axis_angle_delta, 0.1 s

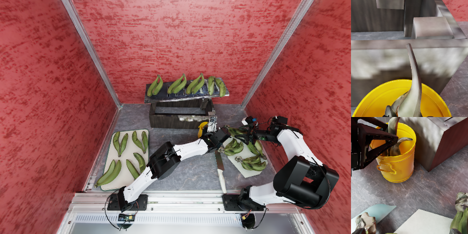R 331 -326 189, 50 63 -59, 79 -62 0, 66. L 404 -167 136, 91 -8 -40, -8 -100 2, 27. Camera -51 59 797, 63 -1 -77, 0 -100 1

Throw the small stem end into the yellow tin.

right position: 0.0 0.0 0.0; gripper: 6.6
left position: 0.0 0.0 0.3; rotation: -0.94 -0.16 0.28 0.3; gripper: 1.7
